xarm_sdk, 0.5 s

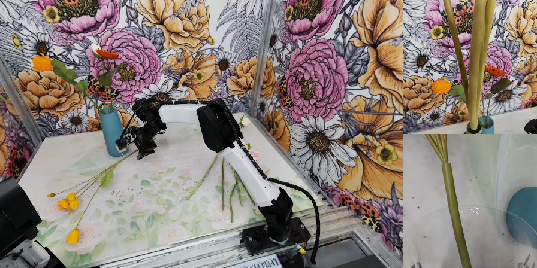R 431 105 84, 21 55 -81, 80 38 47, 70. L 244 348 577, 97 -25 -1, -25 -97 1, 4. Camera -284 7 633, 80 -20 -57, -25 -97 0
right.set_servo_cartesian([430.6, 105.3, 84.2, 150.0, -21.0, 127.4])
right.set_gripper_position(641)
left.set_servo_cartesian([244.3, 347.5, 577.4, 134.0, -89.0, 31.7])
left.set_gripper_position(35)

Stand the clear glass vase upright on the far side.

right.set_servo_cartesian([436.1, 93.8, 150.8, 142.2, -43.7, 130.2])
right.set_gripper_position(272)
left.set_gripper_position(0)
